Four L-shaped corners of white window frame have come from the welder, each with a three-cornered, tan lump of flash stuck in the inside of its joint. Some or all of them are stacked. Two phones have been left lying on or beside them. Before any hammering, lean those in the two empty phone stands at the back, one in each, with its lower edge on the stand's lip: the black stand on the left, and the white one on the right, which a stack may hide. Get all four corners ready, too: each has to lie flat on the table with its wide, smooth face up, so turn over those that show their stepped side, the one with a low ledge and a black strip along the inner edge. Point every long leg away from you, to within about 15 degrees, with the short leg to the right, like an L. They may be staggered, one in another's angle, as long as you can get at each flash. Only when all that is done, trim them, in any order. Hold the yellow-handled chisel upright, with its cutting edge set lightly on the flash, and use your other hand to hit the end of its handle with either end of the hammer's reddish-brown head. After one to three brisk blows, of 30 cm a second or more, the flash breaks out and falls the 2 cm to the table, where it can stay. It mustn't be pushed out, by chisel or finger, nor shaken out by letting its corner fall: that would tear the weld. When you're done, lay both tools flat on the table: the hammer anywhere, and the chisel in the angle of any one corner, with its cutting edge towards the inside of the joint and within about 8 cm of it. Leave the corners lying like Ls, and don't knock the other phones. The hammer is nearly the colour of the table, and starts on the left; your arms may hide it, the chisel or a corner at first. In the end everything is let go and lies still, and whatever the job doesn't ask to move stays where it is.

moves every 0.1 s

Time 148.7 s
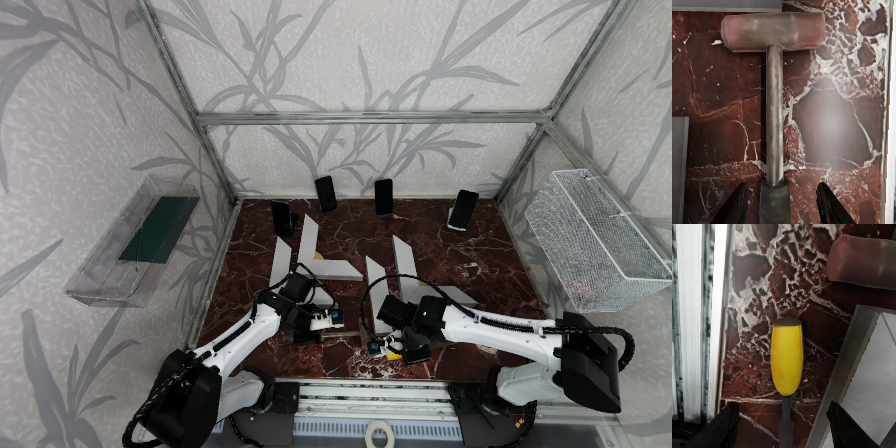C552 R547712302491600503474495596058 L487707317545589501503499400047

L507493505504500496500
L505495504503500497500
L503497503
L500500501
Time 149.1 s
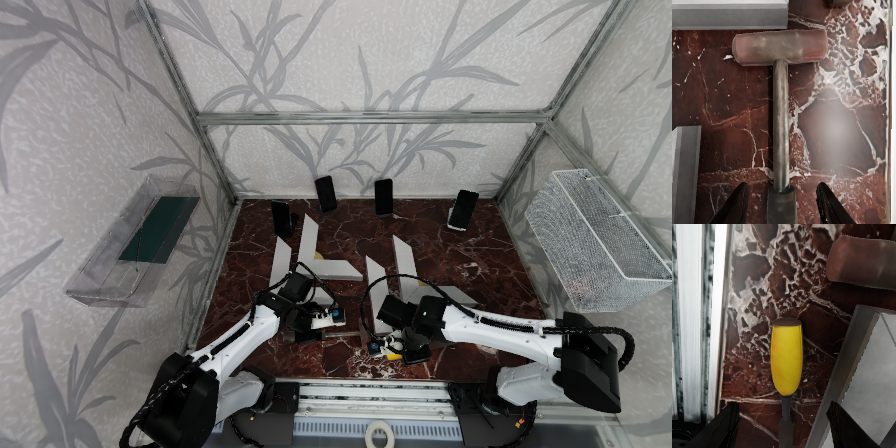C552 R547712302491600503474495596058 L489705318548587503503502400047

hold
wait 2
R500509500 L502506500
R500519500 L506512500
R500529500 L509518501
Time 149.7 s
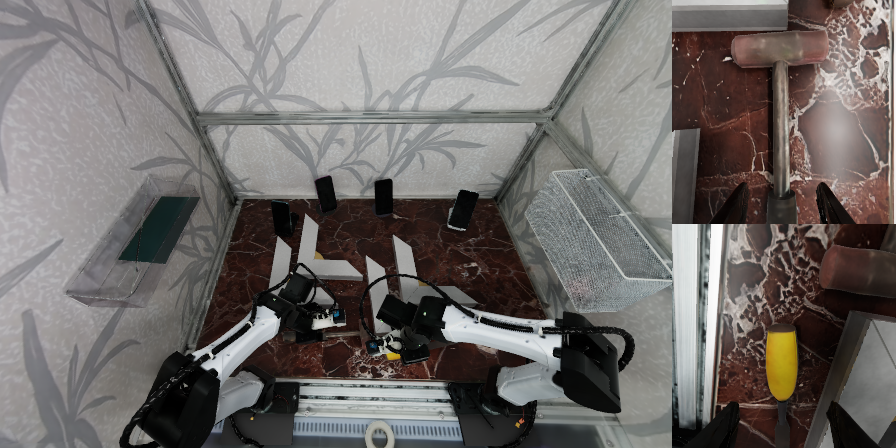C552 R546713303489599504474493596058 L490707317549587503502502400047

R503537498499499497500 L511521502
R504536497498499497500 L510519505
R502529498 L510517507
R502523499 L508515508502498501500
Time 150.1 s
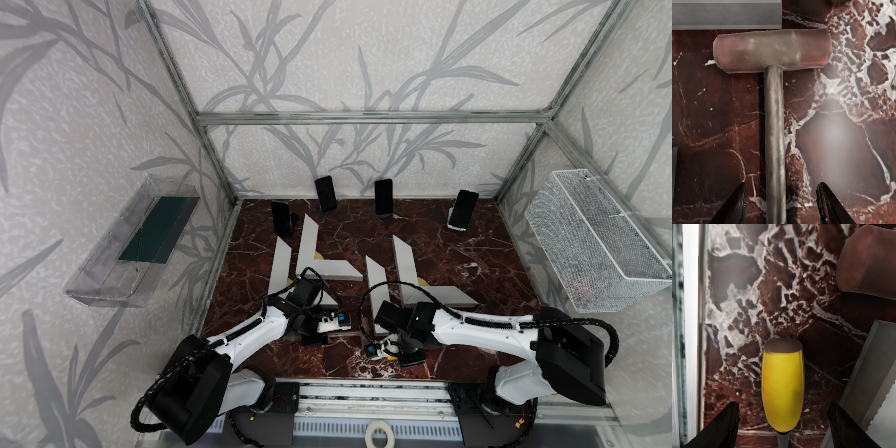C552 R546722303490599503474494596058 L493713317550587501501501400047

R503519498 L507514506502498501500
R505518497 L505512506502498502500
R507516496 L503510506502498502500
R508514496499499497500 L502511506502498503500
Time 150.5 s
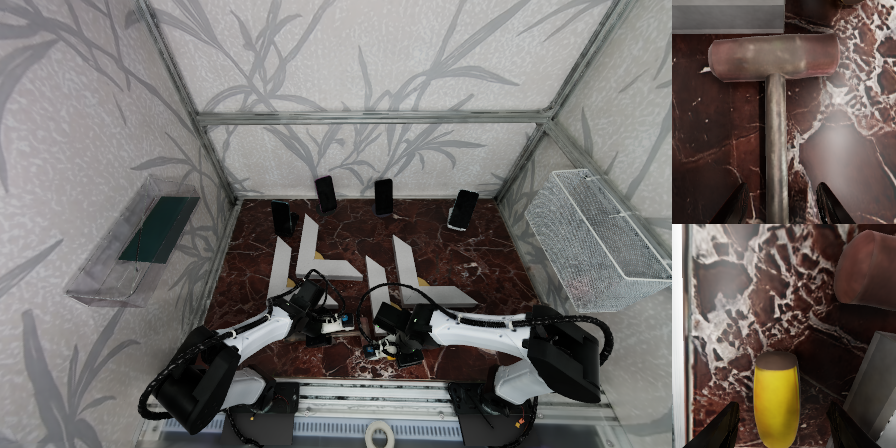C552 R545724304489599504474493596058 L496715318551586502502501400047

R508512496499499497500 L501512505502498503500
R509511495498499497500 L502513504501499503500
R509510495498499496500 L501510505501499503500
R510510495498499496500 L499508505502499503500
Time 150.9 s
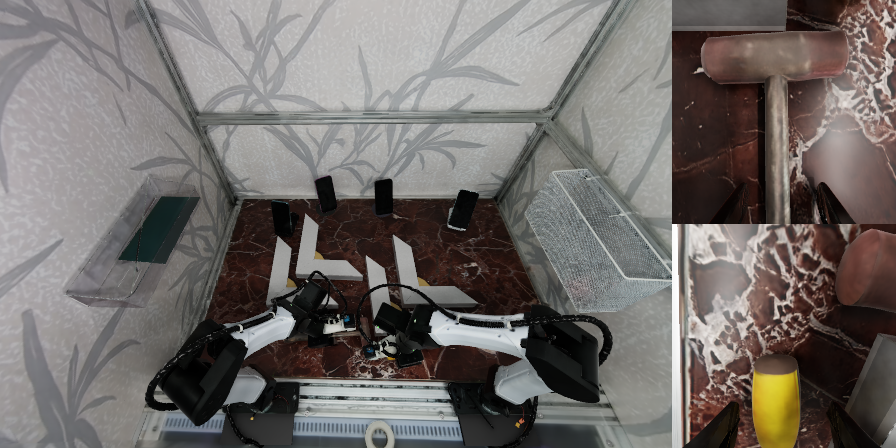C552 R545725303489599504474493596058 L497717318550586502502501400047

R509508495498500497500 L498505504502499503500
R506505497 L498504504502499503500
R502502499 L497505503501499503500
L497505503501499503500
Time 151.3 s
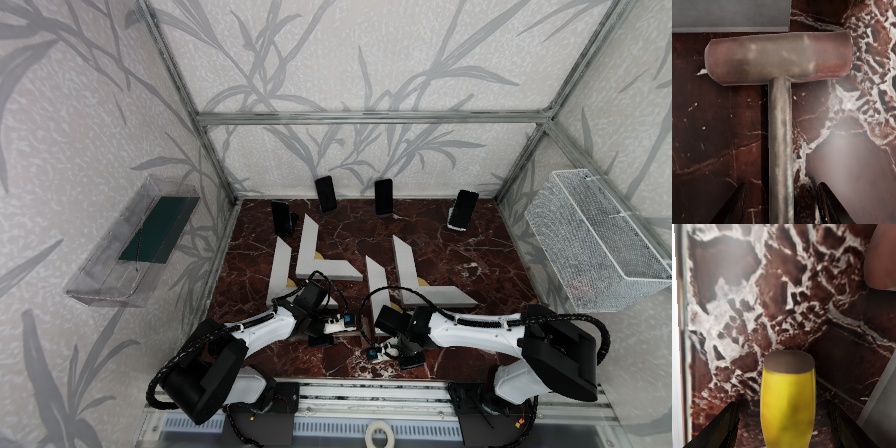C552 R547727302491600503473495596058 L497718318550587503502502400047

L497504502501499503500
L498503501
L499502500
hold
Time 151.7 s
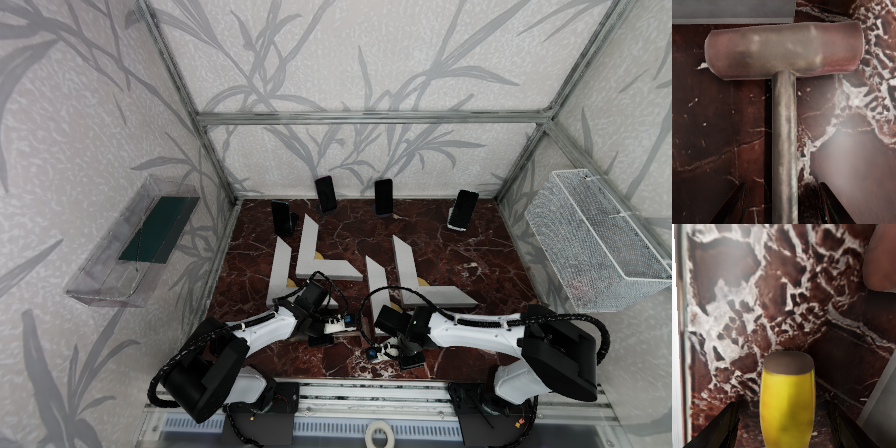C552 R547727302491600503473495596058 L496718319548588504503503400047

hold
hold
hold
hold
R500500500500500500460 L500500500500500499460
